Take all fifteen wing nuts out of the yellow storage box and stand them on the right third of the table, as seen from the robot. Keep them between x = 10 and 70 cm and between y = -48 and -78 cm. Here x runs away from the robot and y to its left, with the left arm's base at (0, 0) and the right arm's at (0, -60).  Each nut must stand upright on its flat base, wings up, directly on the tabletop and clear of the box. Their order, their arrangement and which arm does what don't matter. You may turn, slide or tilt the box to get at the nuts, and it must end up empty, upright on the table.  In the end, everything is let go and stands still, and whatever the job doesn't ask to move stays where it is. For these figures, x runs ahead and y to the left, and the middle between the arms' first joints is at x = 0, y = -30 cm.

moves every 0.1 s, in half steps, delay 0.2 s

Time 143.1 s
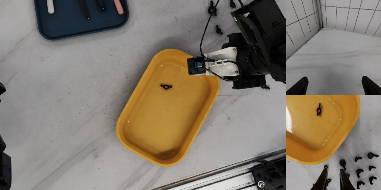C582 R537668290474595515492482598023 L400667284444531576580497560091

R406536464473546492500
R430530482485540495500
R445522496494532500500
R463504506501522502500
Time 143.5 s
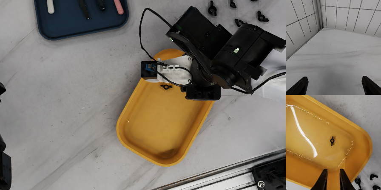C582 R520671281480598502506499600023 L400667284444531576580497560091

R476494512505516504500
R482488511505510504500
R486488513506506502500
R486488511506504502500
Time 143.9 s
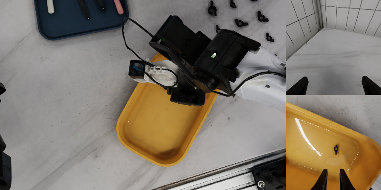C582 R516674280481598501515502599023 L400667284444531576580497560091

R488488511506504502500
R491492508
R496496505
hold
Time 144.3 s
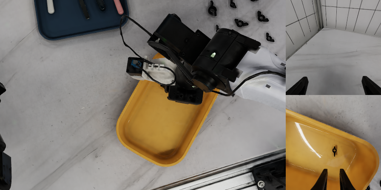C582 R514673281480598502517501599023 L400667284444531576580497560091

hold
hold
hold
hold
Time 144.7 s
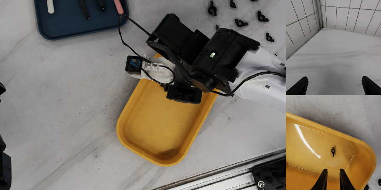C582 R514673282480598504517500598023 L400667284444531576580497560091

R498516499
R498530499
R498554499
R504578495
R506578495
R501564498
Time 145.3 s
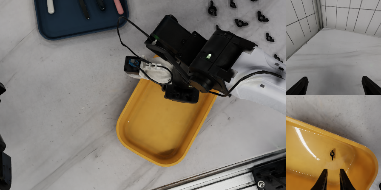C582 R513677282479598504517499598023 L400667284444531576580497560091

R498542501
R498530501
R502522499
R505520497
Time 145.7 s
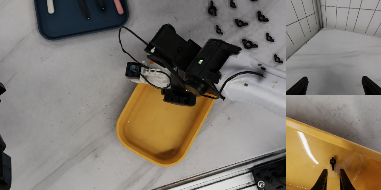C582 R513686282480598504517500599023 L400667284444531576580497560091

R508516494
R511516493
R511514491
R511514491
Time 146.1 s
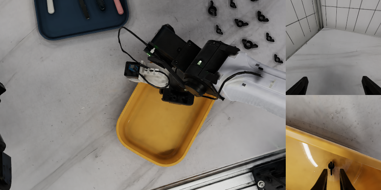C582 R512687283478598505517499599023 L400667284444531576580497560091

R511512493
R506508495
R503504497
hold
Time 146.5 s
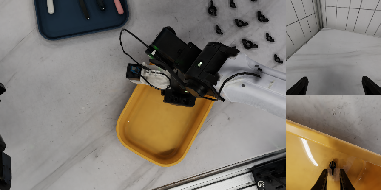C582 R514688282480598504517500599023 L400667284444531576580497560091

hold
hold
R500498500500498500477
R500498500500498500477
R500496500500498500492
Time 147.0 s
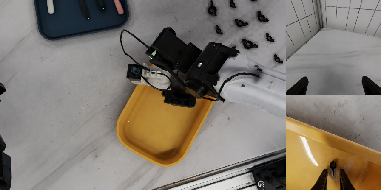C582 R514689282480598504517500598016 L400667284444531576580497560091

R500496500
R500478500
R500462500
R501424498
R498388501
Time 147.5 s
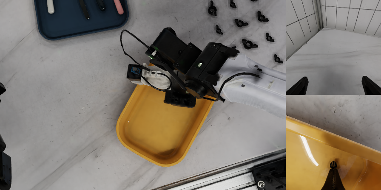C582 R514689281481598503517500598002 L400667284444531576580497560091

R498380501
R503392497
R514434489
R516464488
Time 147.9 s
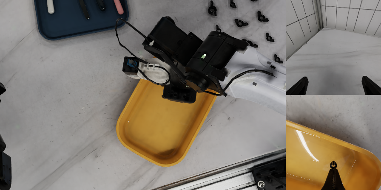C582 R512676283479598504517499598002 L400667284444531576580497560091

R511478491
R506476495
R500474500
R498474499
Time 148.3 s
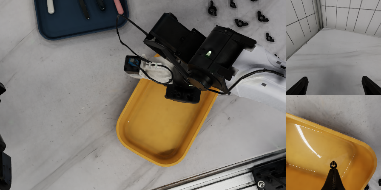C582 R514673282482598503518501598002 L400667284444531576580497560091

R498476501
R498480501
R498490501
hold
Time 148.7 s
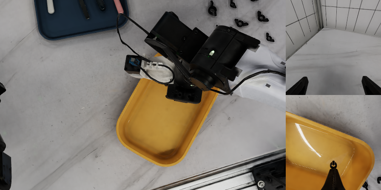C582 R514671281481598503517500598002 L400667284444531576580497560091

hold
hold
R515498498500506500499
R531492494500512500499
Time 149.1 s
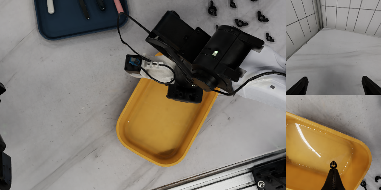C582 R514670282480598504517500599002 L400667284444531576580497560091

R570486489498530499499
R607486484496550499499
R643500482495576496499
R658512480495596496499
R661544479495606494499
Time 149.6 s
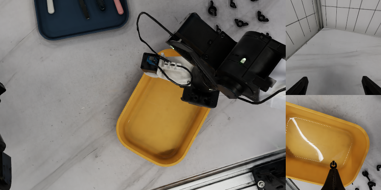C582 R523666280478597507528499596002 L400667284444531576580497560091

R656566481495610496499
R624592489495596496499
R590604499499582498499
R547594510502554499499
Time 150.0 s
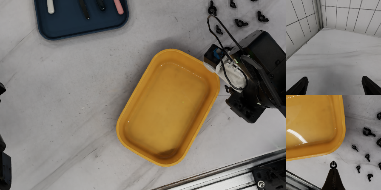C582 R548671274484598514570501572002 L400667284444531576580497560091

R524580518506534502499
R508552523508520502499
R501542523508512502499
R501530517506510502499
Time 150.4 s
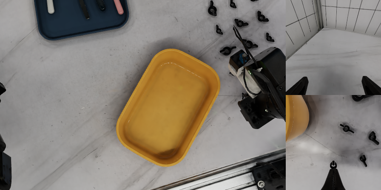C582 R557684272490598514585501553002 L400667284444531576580497560091

R505526512504508499499
R508522509502508499499
R508520507501508498499
R512518503501508496499
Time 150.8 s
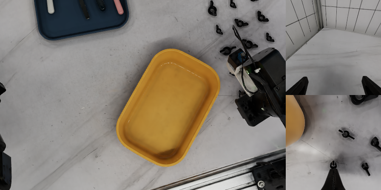C582 R556687274488598517586502552002 L400667284444531576580497560091

R512518501499508496499
R512518501499508496499
R512516501499508496499
R510514501499508498499
